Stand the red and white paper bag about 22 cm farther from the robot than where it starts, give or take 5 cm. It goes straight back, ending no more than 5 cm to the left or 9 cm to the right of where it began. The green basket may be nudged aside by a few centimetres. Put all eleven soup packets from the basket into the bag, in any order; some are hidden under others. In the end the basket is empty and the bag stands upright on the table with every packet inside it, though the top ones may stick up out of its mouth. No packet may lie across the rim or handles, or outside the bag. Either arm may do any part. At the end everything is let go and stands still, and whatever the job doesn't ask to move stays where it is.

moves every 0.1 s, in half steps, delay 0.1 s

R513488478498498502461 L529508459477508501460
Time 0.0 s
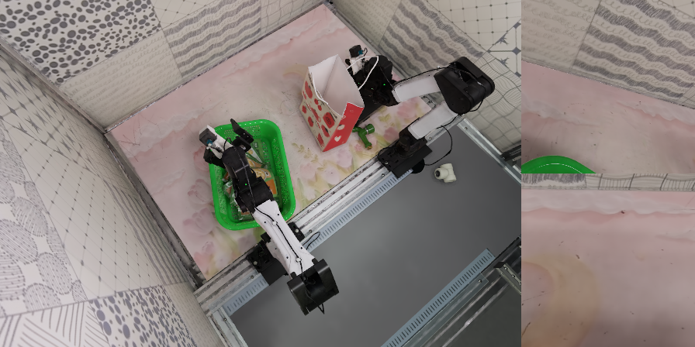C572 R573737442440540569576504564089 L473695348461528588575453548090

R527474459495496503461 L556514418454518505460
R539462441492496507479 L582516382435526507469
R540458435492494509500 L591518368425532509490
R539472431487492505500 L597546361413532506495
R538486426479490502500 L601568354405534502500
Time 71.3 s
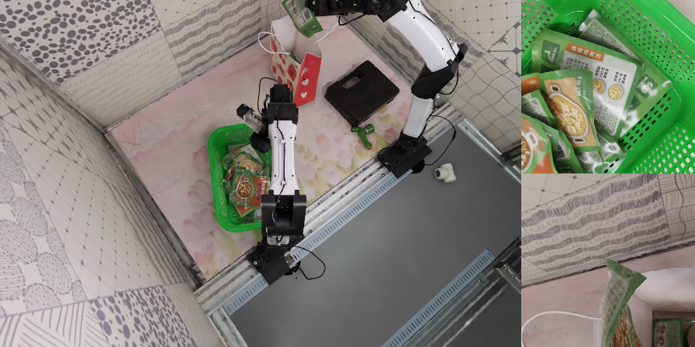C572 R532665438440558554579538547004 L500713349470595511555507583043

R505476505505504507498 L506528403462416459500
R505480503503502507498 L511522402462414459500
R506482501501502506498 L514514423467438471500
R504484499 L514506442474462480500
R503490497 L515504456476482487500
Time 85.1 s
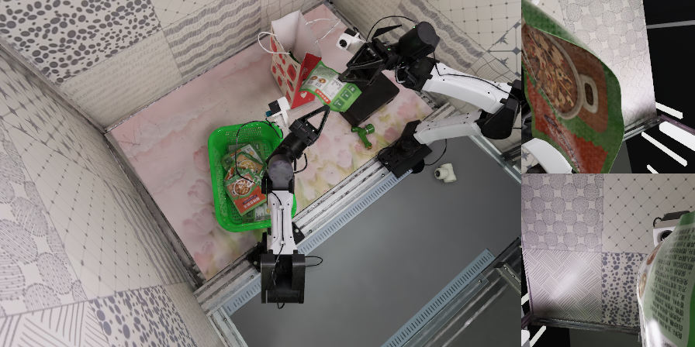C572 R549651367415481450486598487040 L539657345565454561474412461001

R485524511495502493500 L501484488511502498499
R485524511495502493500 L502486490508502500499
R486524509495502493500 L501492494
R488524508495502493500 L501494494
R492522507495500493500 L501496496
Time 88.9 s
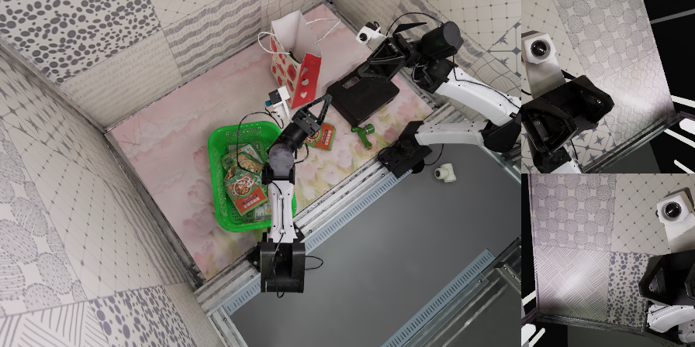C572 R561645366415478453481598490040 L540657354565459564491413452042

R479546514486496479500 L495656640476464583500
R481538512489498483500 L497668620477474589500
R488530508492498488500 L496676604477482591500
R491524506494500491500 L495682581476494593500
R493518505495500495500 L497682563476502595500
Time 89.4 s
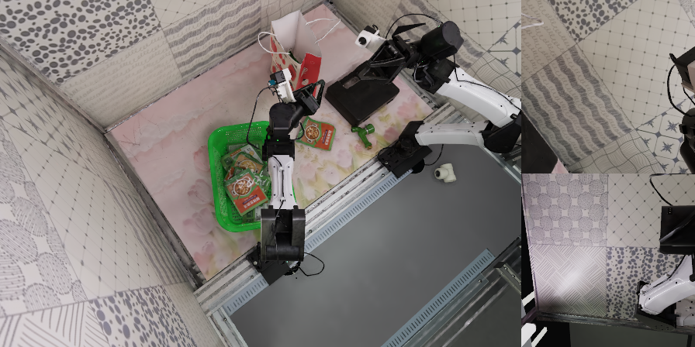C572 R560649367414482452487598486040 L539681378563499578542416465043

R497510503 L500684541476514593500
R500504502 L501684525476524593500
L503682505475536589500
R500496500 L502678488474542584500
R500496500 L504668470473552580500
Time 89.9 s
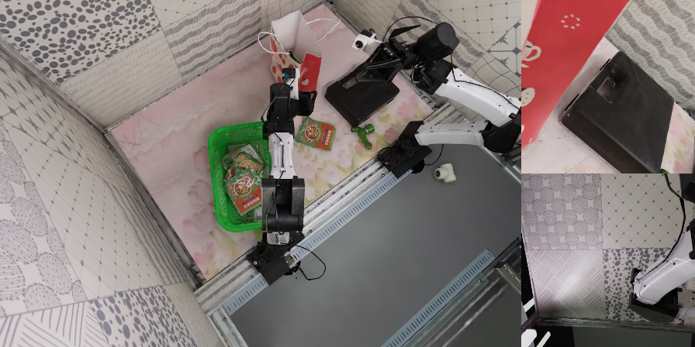C572 R559651367414483452490598483040 L538709388559541570577446467043

R500496500 L505662456472558576500
L507618458478544555500
L504580460483530533500
L503546468488516516500
L502528480492508509500
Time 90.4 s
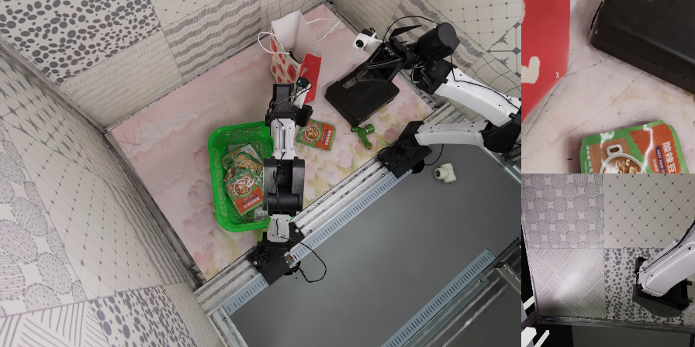C572 R559651367414482452489598484040 L538728385555567551582470451043

L503524486491504504500
L503522486491504502500
L504520489491502502500
L504516493494502501500
L503510497
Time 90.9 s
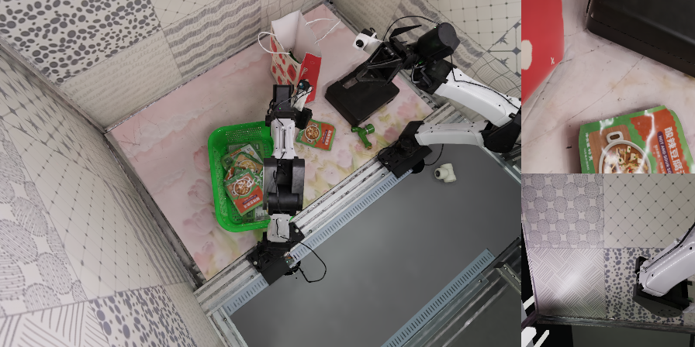C572 R559651367414482452489598484040 L538730384554570547581472449043

L500504500
hold
hold
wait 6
L506532511
L510566522
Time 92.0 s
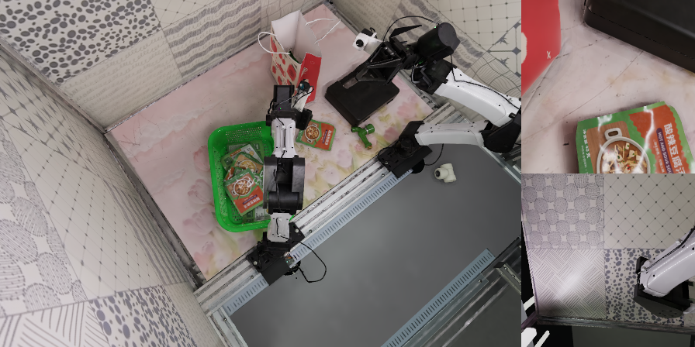C572 R559651367414482452489598484040 L538731383554570546581471449043

L514594532
L520602533
L525580526
L530552525
L528532522506498499500
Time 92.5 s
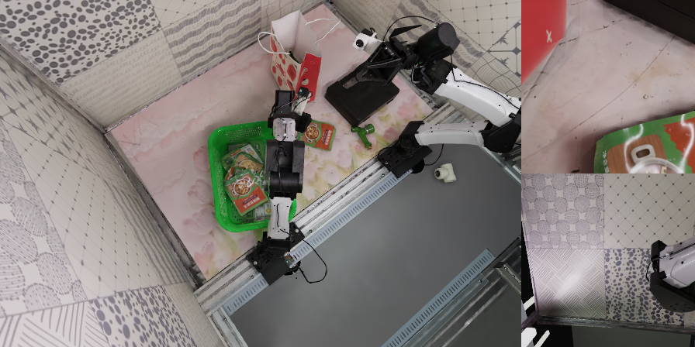C572 R559651367414482452489598484040 L541748389555571544580470449043

L526524520506496499500
L524526521
L524526523
L516516520
L509504514
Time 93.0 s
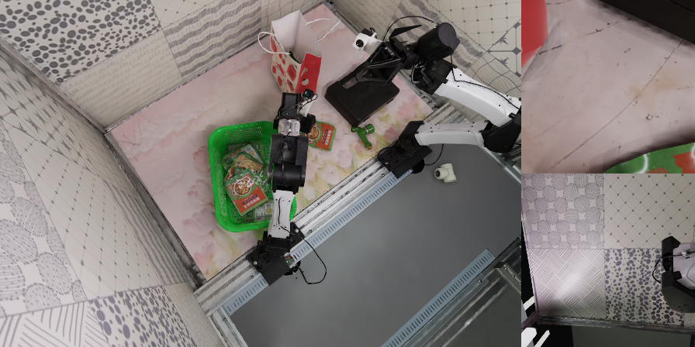C572 R559651367414482452489598484040 L546754391555571544580470448043

L502494511
L500494510
L500494508
L500496508
L501496506
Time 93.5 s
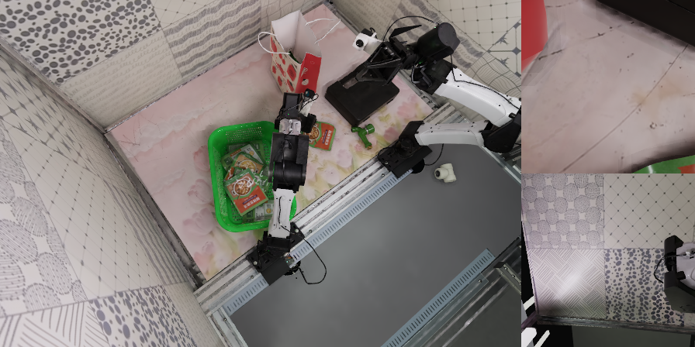C572 R559651367414482452489598484040 L546755392555570545581471449043

L501496504
hold
hold
L498500502500500500460
L498500502500500500460
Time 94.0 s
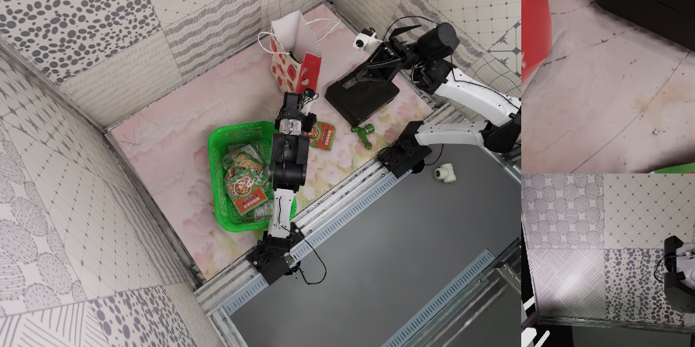C572 R559651367414482452489598484040 L546754393554570547581471449033

L493502505500500500477
L484516499497500505492
L483512492493500505493
L484502488490502500494
L485476485490502498494
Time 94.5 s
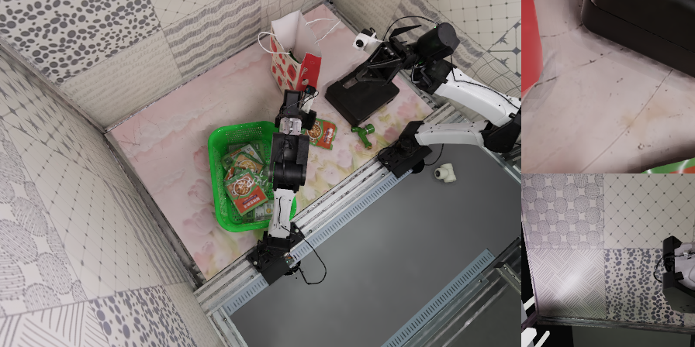C572 R559651367414482452489598484040 L548751394558567546579468448007

L486454481488502498494
L483424482490500500495
L481398484494500501496
L481382486
L483372486
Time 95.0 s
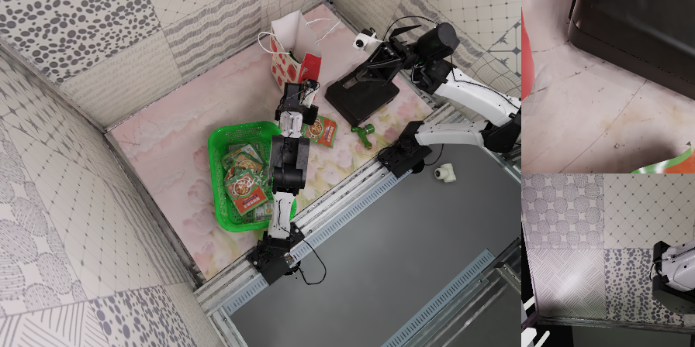C572 R559651367414482452489598484040 L548741394560567543578464449004

L485370485
L486376479
L487416475493500503497
L487454473493500503497
L487486473491500502497
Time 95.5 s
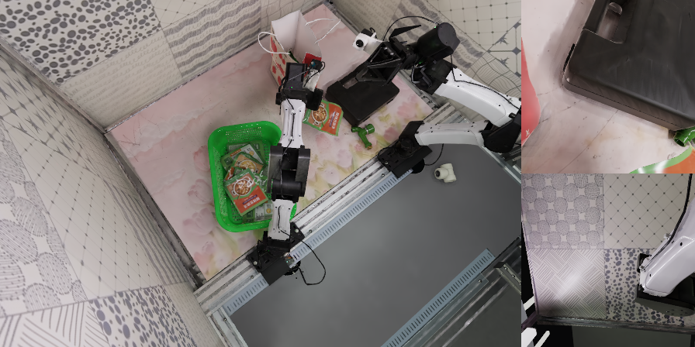C572 R559651367414482452489598484040 L548719395560566545578465448004

L486496479494500501497
L487490485
L488488487
L492488488
L494486491
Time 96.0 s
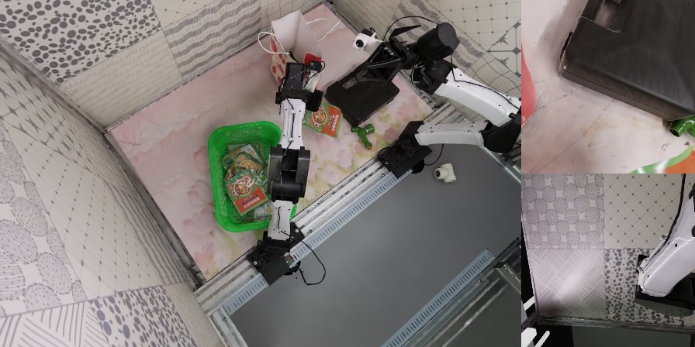C572 R559651367414482452489598484040 L547719393559568543578464449004

L495492493
L499500496
L501508496
L502508498
L502506498
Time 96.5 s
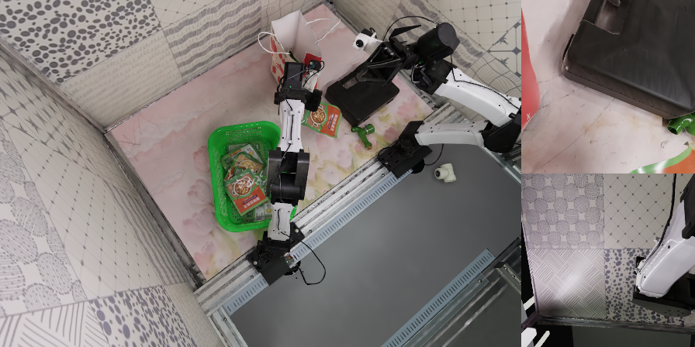C572 R559651367414482452489598484040 L546717392559568543578465449004

L502504500
L502504500
L502504502
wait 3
R458498516520516502500 L476458499490490498497
R414498531538532504500 L450414496481480494497
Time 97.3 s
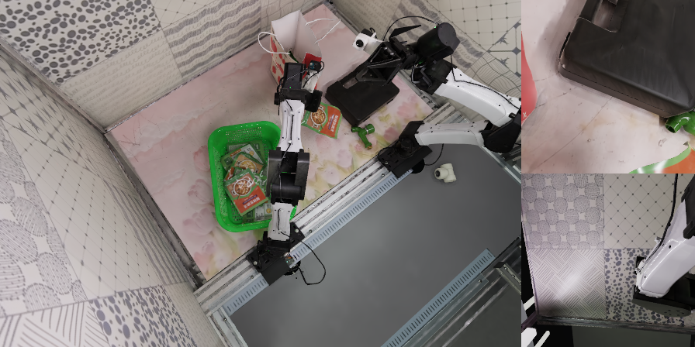C572 R559651367414483452489598485040 L546717392560568543578464449004

R387502540559544502500 L420378491470466487497
R381520550570552498500 L401374483461458483497
R394542549580550490500 L391422465443452480497
R412544541587544486500 L387468454429448477497
R426546531592536483500 L386534449422446473497
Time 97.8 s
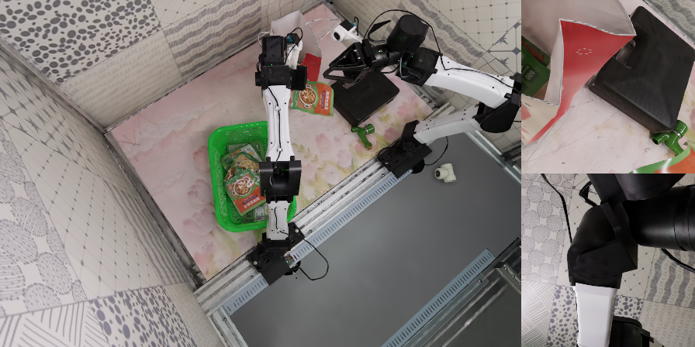C572 R537656371406499466492598518040 L528690394554567550584454471004

R435552525593528477500 L386572447420444471497
R447560517592520472500 L394608449426446472497
R456560515592514470500 L404622461434450474497
R467558511591508468500 L420640471446456476497
R474556509591502468500 L431650479453462480497
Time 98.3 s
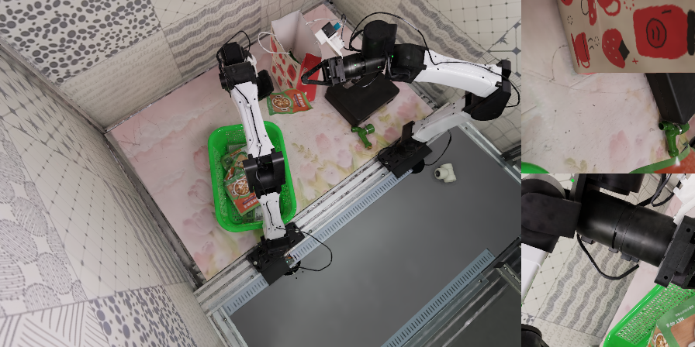C572 R525668373405527484511576564040 L504702387549578539577440521004

R480552506589496466500 L459608491470474487497
R485550505589492466500 L481556504485486493497
R491548502588488463500 L496516509497492497497
R496544501586484463500 L503504507
R502540502584482463500 L504506501
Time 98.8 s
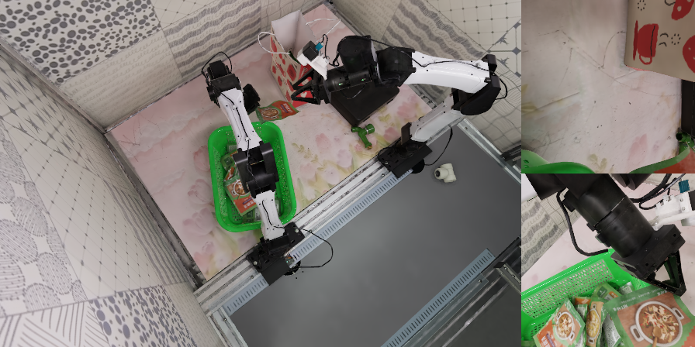C572 R521679372415552499517530594040 L496717385549580534569440540004

R505538503582478462500 L506506499
R509534504580476460500 L507506497
R510532502578472459500 L507506497
R512528501576470459500 L507506497
R514526501574468458500 L505506497
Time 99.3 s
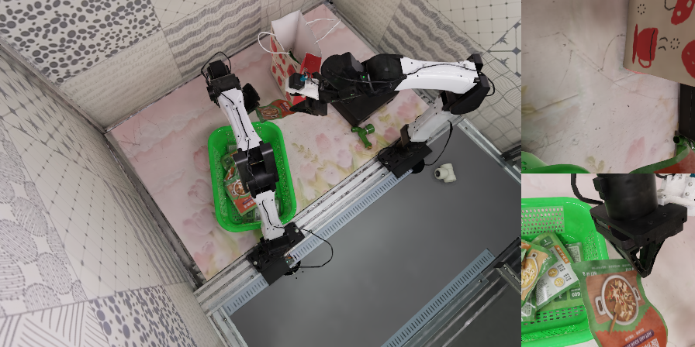C572 R521687371428568515502481598040 L496717385549580535568440542004

R516522501575466457500 L505506497
R516518501573466456500 L503506497
R515510507554476468500 L502506498
R512504511533486480500 L502506498
R509498514516494491500 L500504498
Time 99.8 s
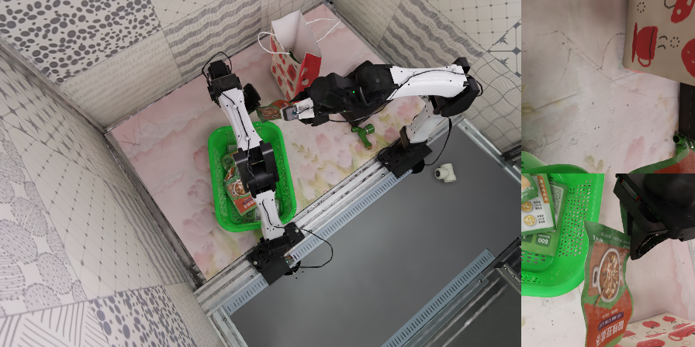C572 R523691369441575530474447581040 L497717385550580534568440542004

R502492511509498498500
R501492506
R499492506
R499492504
R497492503
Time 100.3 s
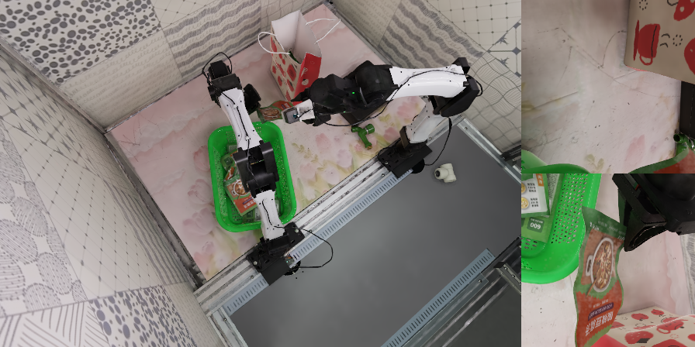C572 R524691370443575533471444577040 L497718385550580533568440542004

R498494502
hold
hold
hold
R482528508511496498500 L496496499496492491497
R462556514523492499500 L495492497490482479497
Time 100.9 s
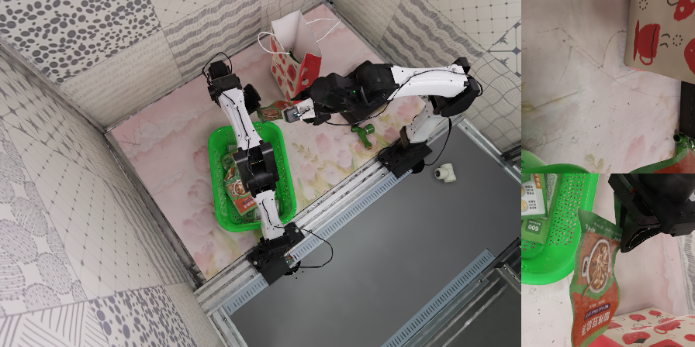C572 R524690370442574533471443577040 L497718385550580533568440542004

R451572518525490497500 L493488496486474468497
R449572520523492499500 L490484498486470462497
R450548522516494503500 L490484500492476472497
R457530521509496508500 L494484501495484483497
R461522518504498509500 L500486502500492490497
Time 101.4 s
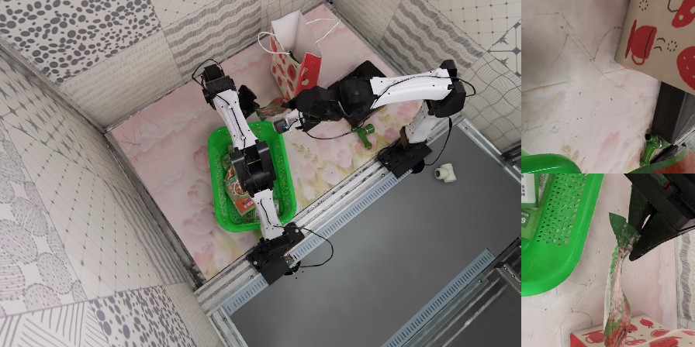C572 R517701373443572539465436568040 L496717384557575534552435555003

R464526517503498507500 L500488502501496494497
R474526509 L500490502
R483520503 L498490502
R492514498 L498492502
R495512497 L498492502
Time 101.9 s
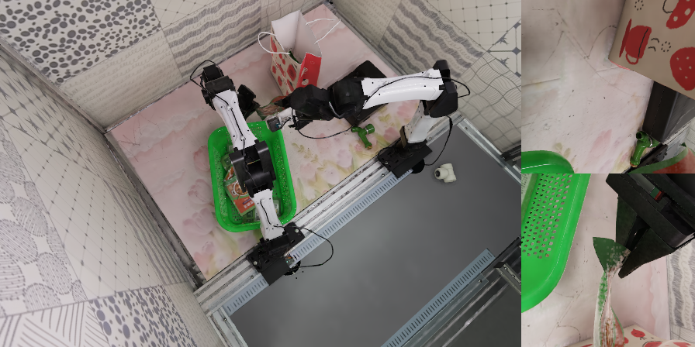C572 R513703376441570541467433567040 L496717385559573535549434557003

R497512497 L498492502
R497514497 L496494501
R498512498 L496494501
R498506498 L496494501
L498496500
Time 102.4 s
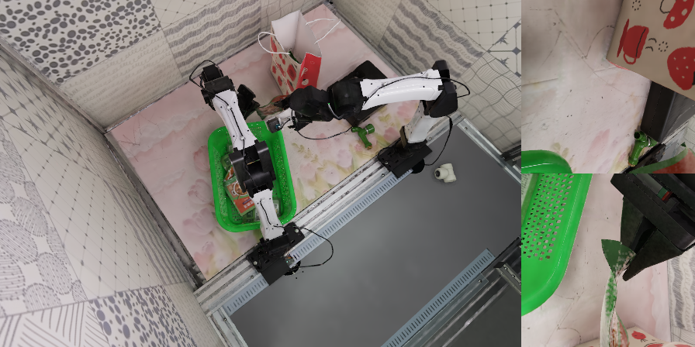C572 R512705376441569541467433566040 L496716385559573535548433557003

hold
hold
R500502500498500498461
R500502500498500498461
R500502500500500498482
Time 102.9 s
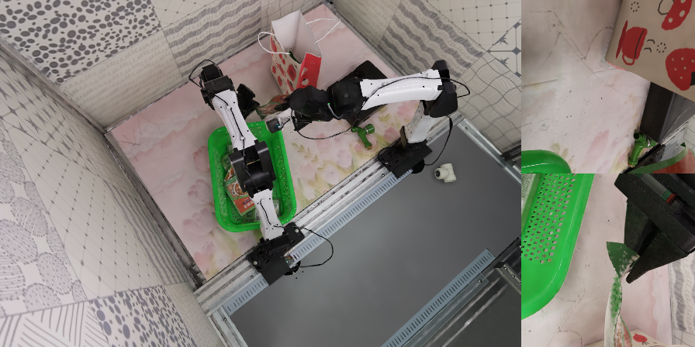C572 R512705376440570539467433567011 L496716385559573536548433556003

hold
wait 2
L483476484500500502540
L465452470497500503540
R537454508492512507498 L472454451490500516540
R570402515484520517498 L491472439484504527518
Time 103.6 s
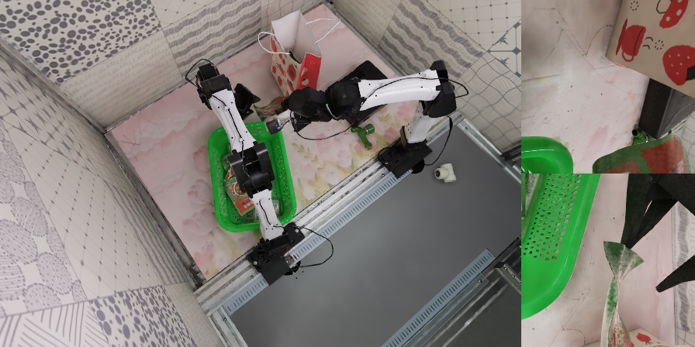C572 R512707376442571539465435567003 L493711383558573537548433557045

R601356525476532528498 L522514417469504542511
R617320535472538537498 L538528408464506554500
R621314546467544542498 L538534406466504562500
R622338552463548539498 L523534411471500569500
R618364562458552536498 L500536414478494575500
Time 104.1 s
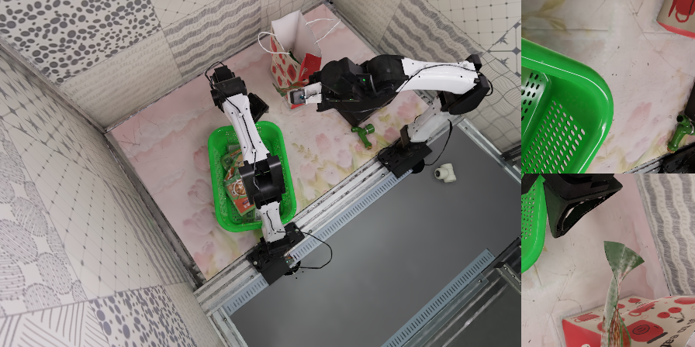C572 R529681382438567541489441580003 L501711368541589520563456565059

R613380565452554535498 L484534419485490581500
R599394574449556538498 L470530420493488582500
R588402578446556542498 L461524424499488584500
R564426585446556544498 L452518428507486583500
R540446590443554545498 L449512434511486584500
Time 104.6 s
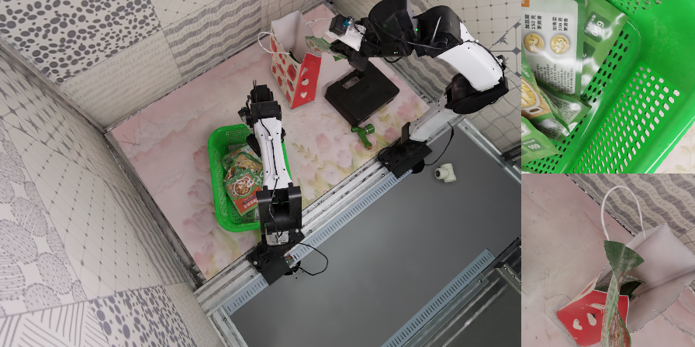C572 R548657399438562548534466588003 L506718348502599510573492568059

R502484598442552543498 L444506437518486581500
R476506605442552543498 L441500440521486582500
R448524612443550547498 L438496444528486580500
R432530617446550552498 L440492446532488580500
R416536615454548554498 L449486471528488561500
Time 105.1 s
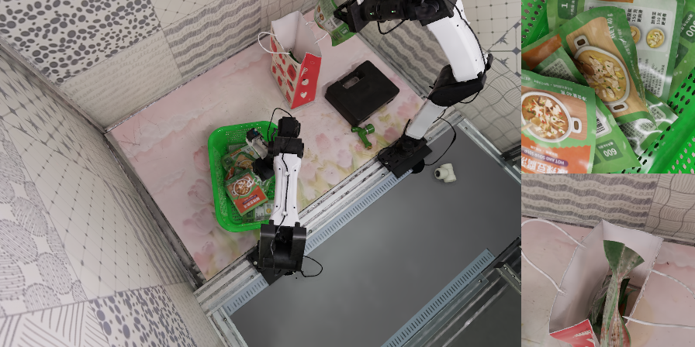C572 R549657423444565552571505570003 L503723331462591516570517570059

R400536614462546553498 L458480495521490543500
R423512574476530544498 L467476513517490528500
R453486537491516535498 L477484513510494522500
R482462506499506526498 L482488508506496518500
R494448499505502524498 L484490507505498517500
